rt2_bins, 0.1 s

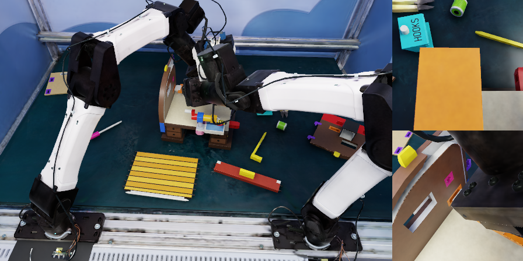R 310 -9 190, 72 44 -53, 44 -89 -13, 57. L 392 -69 159, -9 -69 -72, -99 14 -1, 38. Camera -296 -34 686, 67 3 -74, 4 -100 0

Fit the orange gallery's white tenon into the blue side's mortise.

0 128 128 128 128 128 128 102 129 129 128 128 128 128 255
